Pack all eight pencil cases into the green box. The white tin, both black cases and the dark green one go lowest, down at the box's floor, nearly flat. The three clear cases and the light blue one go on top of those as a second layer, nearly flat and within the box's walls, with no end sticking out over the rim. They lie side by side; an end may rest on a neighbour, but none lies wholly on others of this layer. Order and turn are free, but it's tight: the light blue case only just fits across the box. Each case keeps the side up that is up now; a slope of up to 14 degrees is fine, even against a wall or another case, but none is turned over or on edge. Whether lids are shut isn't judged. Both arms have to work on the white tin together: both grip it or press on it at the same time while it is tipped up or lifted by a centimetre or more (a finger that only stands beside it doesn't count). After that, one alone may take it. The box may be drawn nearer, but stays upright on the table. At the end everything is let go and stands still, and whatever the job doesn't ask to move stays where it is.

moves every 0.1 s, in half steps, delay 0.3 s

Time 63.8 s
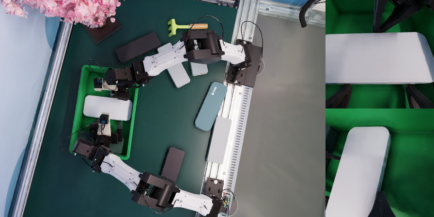C584 R447792293444577470492530595000 L446793269508565576599501488086

R501506503 L501502494
L500502496
hold
R497498501
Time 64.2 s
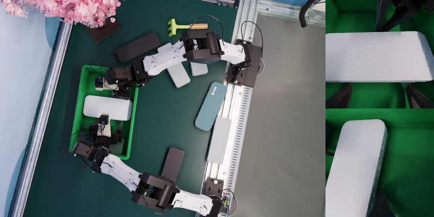C584 R448794294446579471493530595000 L445793268508565575599501488086

hold
R497496501
hold
hold
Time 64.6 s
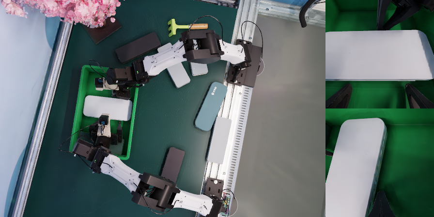C584 R448794294446579471493530595000 L445794268507566575599501489086

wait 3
R498492504
R499486506
R500466509
R500446509
R499430511 L499500511
R495412511 L497500516
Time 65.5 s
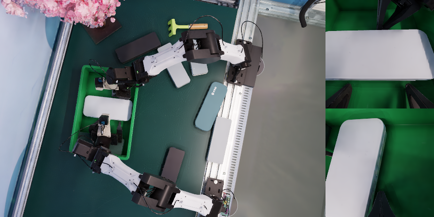C584 R448794295446579471493530595000 L445794268507566574599501489086

R491386514498498508500 L497498525501502498500
R491370516499498511500 L496498533
R491388509498498510500 L492496541505502498500
R497414503498498508500 L492498545507504499500
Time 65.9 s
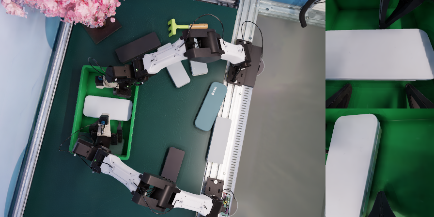C584 R450792297449582473495529596000 L445794268507568573599501490086

R501442498497498505500 L495498548509506500500
R502458496 L494494550511506501500
R498456495497498505500 L493494549511504501500
R496454494497498507500 L492492551511504501500
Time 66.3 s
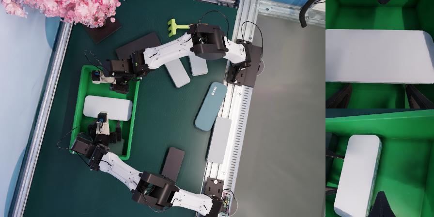C584 R448783299447581473495529596000 L444794270508569571600498490086

R494454495498498508500 L492492545511504501500
R494456495498498510500 L495494540513506501500
R494472495499498506500 L498494532512504503500
R497492497 L497494530512504503500
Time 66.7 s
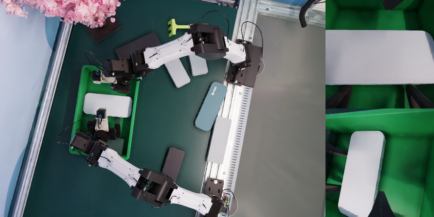C584 R449781299448581473495529596000 L444794274509569571599497490086

R499508497 L495492520512506503500
R503514499 L494490508512506503500
R504516500 L494474504511506505500
R504514502 L497460503512506503500
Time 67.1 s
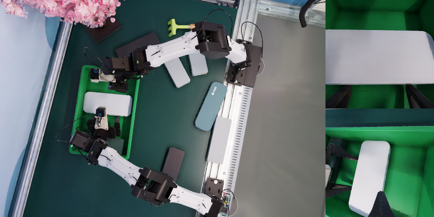C584 R448775298444578472493529595000 L444794274510570571599496491086

R502514501 L496434500513506506500
R502514501 L492408494513506506500
R502514501 L490380493514506509500
R502512501 L487354494516506509500
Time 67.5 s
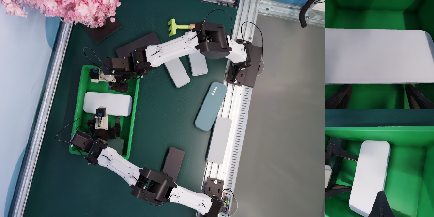C584 R448775298444578472493529595000 L444794273511570570599494490086

R502512501 L490354498516506512500
R502512501 L513364486512508512500
R502512501 L538384469504512511500
R502512501 L542408471503512508500
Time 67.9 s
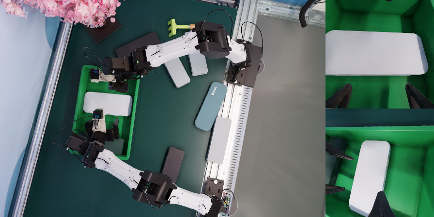C584 R448775299445578472493529595000 L443784270511571570599493491086

R502510501 L553436463500512509500
R502506501 L561464453498510510500
L570480444493510510500
L541472464500508515500
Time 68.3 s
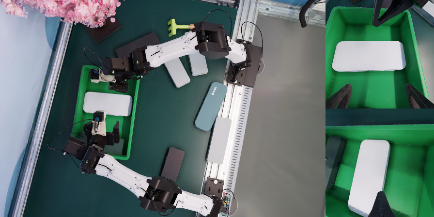C584 R448777299445579472494529595000 L448772266513571569599495487086

R505486509501498498500 L532466469502510519500
R509470519502494496500 L536470464502510519500
R512454526504492495500 L553478452499510517500
R505448522503494499500 L536474466502508519500
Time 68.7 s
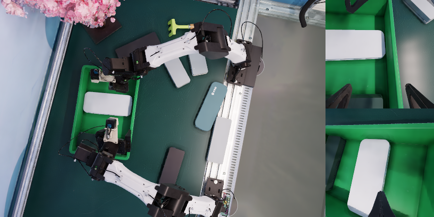C584 R448777299446579472493529596000 L460773258517576563598491485086

R516454538506492501514 L532472469504508520500
R531464552508486497507 L537478467502508521500
R543468568511482494500 L551486455499510517500
R536462556508486497500 L535482468501508516500
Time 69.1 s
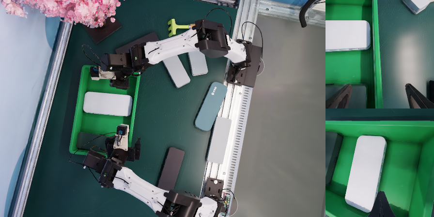C584 R450776302450582473492527596003 L469774250518579559598491482086

R541464554509484500523 L532482469503508517500
R545468551509482500523 L541488464501508516500
R553472557512480499513 L558494452498510514500
R539470544509484500500 L537486467500508515500
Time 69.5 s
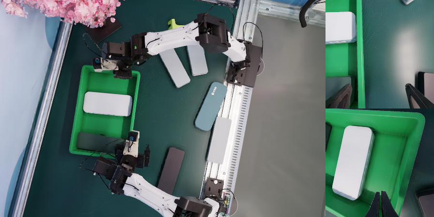C584 R454776314455586475489522597015 L477774244517581555598493480086

R540472552509484500525 L535486468501508516500
R543474555511482501525 L544494463500508513500
R552478564512480499514 L560502451497510512500
R540474552509484500500 L542494466499508513500
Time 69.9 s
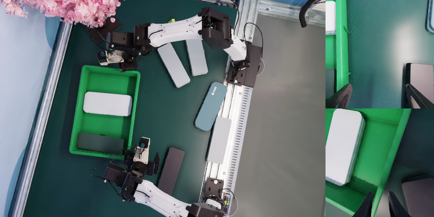C584 R460777322461589476482518597038 L486775236517584551597494478086

R540476552511484501523 L540494466499510513500
R543480551511482501523 L546500462499510513500
R547482555513480501513 L556506455498508510500
R543484555513482501515 L550504459497508512500
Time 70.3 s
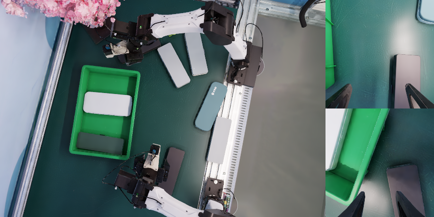C584 R465779332465591479476513596062 L495776229516587547597495476086

R536482550513484501515 L538502469497508512500
R531482538512484503508 L531504475498508510500
R529480529512486503500 L527504479499508506500
R523478522510490502500 L517502486501506507500
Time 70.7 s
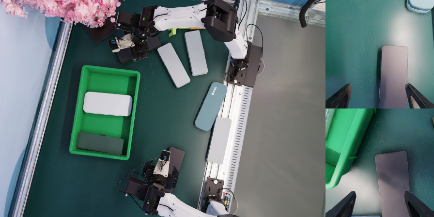C584 R472782341469593481468509594088 L504778221515589542596496473086

R518476519509492504500 L513502491501506507500
R514478517509492504500 L512502492501506507500
R516480518507494503500 L511502494501506507500
R516480518509494504500 L511502494501506507500
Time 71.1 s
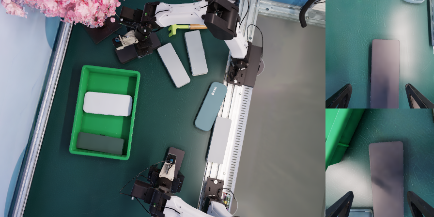C584 R474783344470594482463506593088 L507780219515590540596496472086

R514482517509494504500 L511504494501506507500
R512482517509494504500 L511504496501506507500
R507476514506496505500 L507500499504506506500
R503472512506498505500 L501496503506504507500
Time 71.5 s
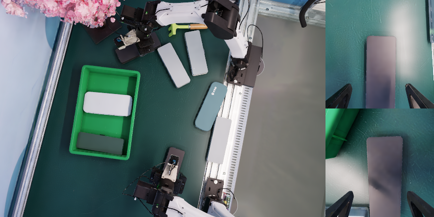C584 R476785346472595483460505591088 L509781217515592537596496471086

R503472508504500506500 L499494506506504507500
R501472507504502506500 L499494506506504505500
R502472505504502506500 L499496506506504505500
R502472505504502506500 L499496506506504505500
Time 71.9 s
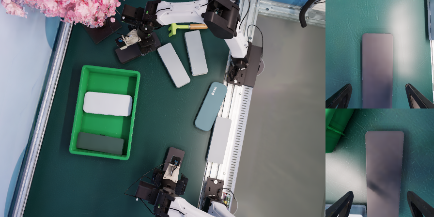C584 R477785347473595484458503591088 L510782216515592536595496470086

R502474505 L499496506506502505500
R500482504 L499496506505502503500
R501494503 L497496505
R502504501 L499498506
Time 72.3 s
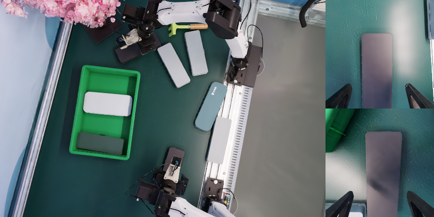C584 R477782347471594485458501591088 L511782216514592536595498469086

R503506499 L497498505
R503506499 L498498504
R503504499
hold
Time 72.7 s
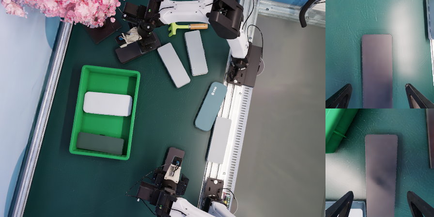C584 R476781348470594486458500591088 L511781216514592538595499468086

hold
hold
R491518500495500511500 L491522500501498503500
R484534501493500521500 L484540501502496505500
